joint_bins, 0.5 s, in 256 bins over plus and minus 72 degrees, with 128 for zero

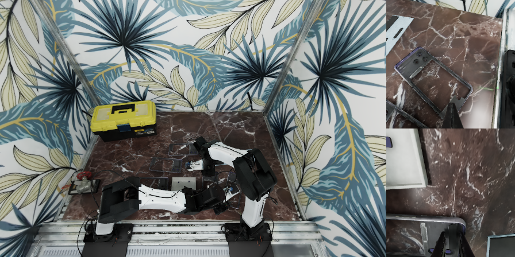R joints 31 105 66 -50 1 -55, 271 -141 22, 0 -1 -100, 100 -7 0, 15. L joints -80 116 71 7 -9 -6, 123 -225 78, 28 -74 -61, -94 -35 0, 0. Camera -110 -61 878, 62 -1 -78, -1 -100 0

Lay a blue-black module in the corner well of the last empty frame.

129 112 127 128 128 130 41 129 131 121 145 129 128 0
